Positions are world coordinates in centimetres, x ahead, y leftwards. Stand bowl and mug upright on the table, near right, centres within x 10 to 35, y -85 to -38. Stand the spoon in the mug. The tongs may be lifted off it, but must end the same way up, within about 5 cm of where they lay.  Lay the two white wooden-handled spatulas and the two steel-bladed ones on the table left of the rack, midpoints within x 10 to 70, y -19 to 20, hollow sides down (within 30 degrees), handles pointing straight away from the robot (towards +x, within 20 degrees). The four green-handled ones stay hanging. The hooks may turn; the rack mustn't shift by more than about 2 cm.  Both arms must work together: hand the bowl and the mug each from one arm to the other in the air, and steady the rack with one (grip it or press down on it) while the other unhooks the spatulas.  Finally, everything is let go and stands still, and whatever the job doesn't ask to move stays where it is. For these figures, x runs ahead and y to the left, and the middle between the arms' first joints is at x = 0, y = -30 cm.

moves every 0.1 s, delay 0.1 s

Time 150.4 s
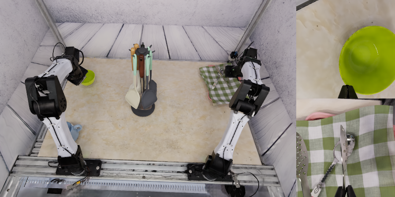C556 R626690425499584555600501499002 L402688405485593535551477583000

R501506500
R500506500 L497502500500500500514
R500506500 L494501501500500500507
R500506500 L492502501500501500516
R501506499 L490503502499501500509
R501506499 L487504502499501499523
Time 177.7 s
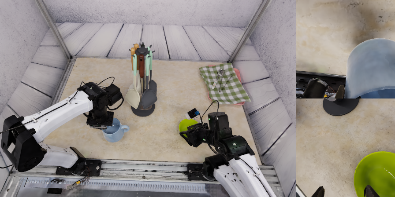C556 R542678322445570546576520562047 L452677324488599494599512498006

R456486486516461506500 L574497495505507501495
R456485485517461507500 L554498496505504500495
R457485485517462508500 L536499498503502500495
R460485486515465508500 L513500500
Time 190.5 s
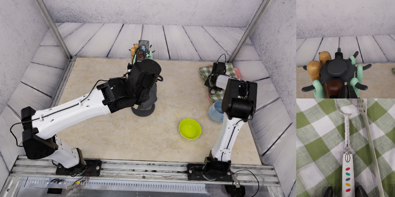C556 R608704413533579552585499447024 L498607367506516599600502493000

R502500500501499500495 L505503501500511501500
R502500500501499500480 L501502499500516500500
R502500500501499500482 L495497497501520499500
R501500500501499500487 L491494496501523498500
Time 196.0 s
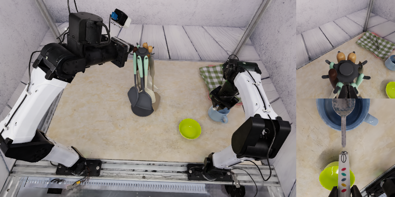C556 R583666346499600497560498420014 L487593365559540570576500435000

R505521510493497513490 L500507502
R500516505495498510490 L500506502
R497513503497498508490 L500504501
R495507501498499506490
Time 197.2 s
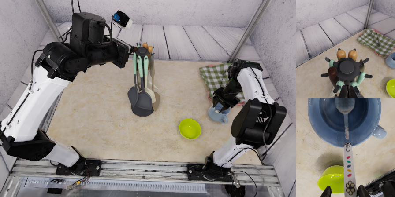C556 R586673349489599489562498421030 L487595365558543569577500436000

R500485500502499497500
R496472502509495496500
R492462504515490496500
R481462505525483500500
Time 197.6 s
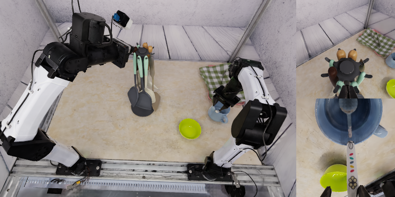C556 R586669350489599493563501422030 L487595365558543569577500436000

R473467507532477504500
R462477511539472508500
R453483518542467511500
R445484526546464512500
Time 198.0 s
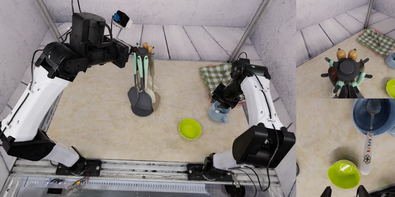C556 R578661349486597519577523441030 L487595365558543569577500436000

R441479533549462513500
R438476533551461513500
R436471533553460513500
R436469531555460513500
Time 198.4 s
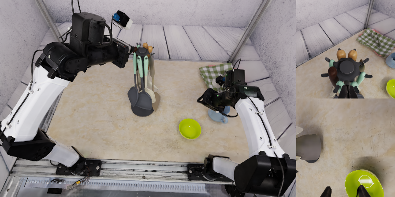C556 R562661353463581546586548484030 L487595365558543569577500436000

R435465528556460513500
R436465526556460513500
R436463523556460513500
R439461519556461512500
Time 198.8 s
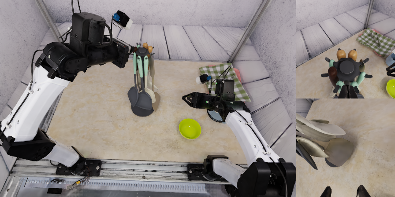C556 R544660358436552556576553537030 L487595365558543569577500436000

R441461515557461512500
R445460512556465511500
R449461509555468511500
R463460507548476509500
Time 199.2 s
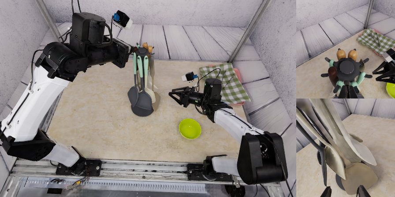C556 R527658365414523545551536579030 L487595365558543569577500436000

R475460505541483508500
R487463502531490506500
R492468500522494504500
R495475498515496503500
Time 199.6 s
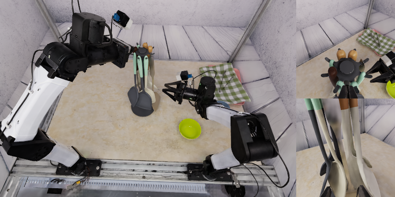C556 R520653367407507536536512592030 L487595365558543569577500436000

R496481499511497502500
R496484499509497502500
R496486499508498502500
R497489500506498501500
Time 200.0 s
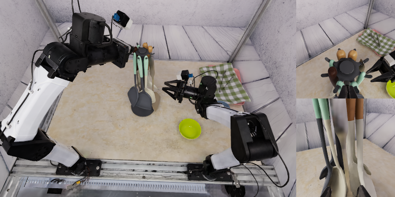C556 R520650367406503534534506594030 L487595365558543569577500436000

R498494500503499501500
R499498501
hold
R500503501
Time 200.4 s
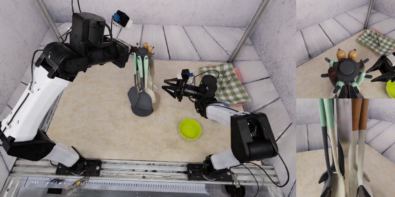C556 R519647367406500533533501594030 L487595365558543569577500436000

R500502500
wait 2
R495502504500501499500 L502501503
R490503508501502498500 L504502506
R481503511501502496500 L507504510499501501500
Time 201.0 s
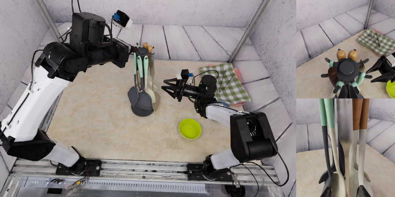C556 R518647367405501532532501595030 L487595366558543569577500436000

R476504513501503495500 L510508514497501502500
R474504513501503495500 L514510519496501503500
R474506513500503495500 L516514520496501504500
R479508512500503496500 L515517518495501504500
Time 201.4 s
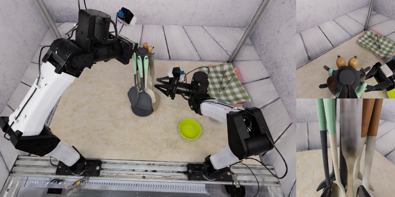C556 R509647369405503530530498595030 L491595370558543569577500436000

R483507511500503497500 L513520517494501505500
R490505509500503498500 L511521514494501505500
R493503508 L509523511494501505500
R499501506500502499487 L505527506494501505500
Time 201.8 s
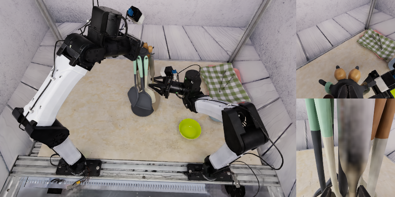C556 R503648371405505530530498595030 L495598376557546568577500436000

R503500504500502500487 L503528503494501505500
R504501503500502500486 L501527501495501504500
R504501503500502500493 L500521500496501503500
R504501503500502499486 L499516498497501502500
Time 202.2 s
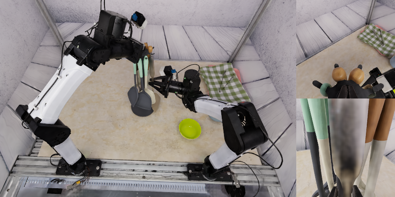C556 R503648372405505531531498595013 L497604377556549567577500436000

R504501503500502499489 L498517497496501503500
R504501502500501500493 L498518497495501504500
R504501502500501500493 L498519497495501504500
R502497501501501500493 L498521497495501504500
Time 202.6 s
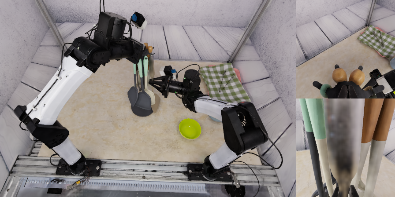C556 R503648372405505532532498595008 L497604377557548567577500436000

R500494499502500500493 L498524497495501504500
R506489499 L498524497494501505500
R512484498 L498524497493501505500
R516485495 L498526497493501505500
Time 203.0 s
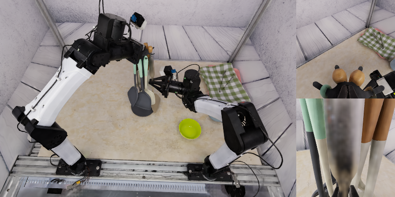C556 R503648372405506532532498595008 L497604377557546568577500436000

R519487493502499500493 L498528496493501505500
R522488488502498500493 L498526496493501505500
R525491484502497500493 L498524496492501506500
R534492481502497500493 L498523497492501506500
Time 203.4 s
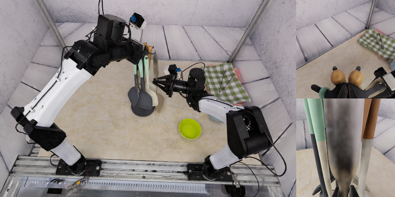C556 R509646371406507532532499595008 L497604377558544569577500436000

R539490479503498501493 L498523497492501506500
R534483473502497501493 L499524498491501507500
R526477466500496501493 L500525499490501507500
R500466453499491502493 L501516496492502505500
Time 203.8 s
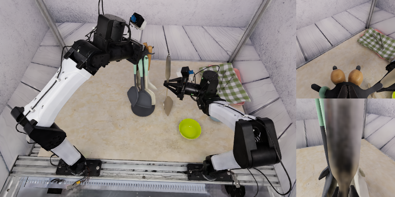C556 R521645367406507534535501594008 L497604377557545568577500436000

R481462443498487502493 L501506492495504503500
R468460438498485503493 L498490478500511498500
R464458439497485503493 L496475466505517492500
R467458445498487504493 L492478443509526486500
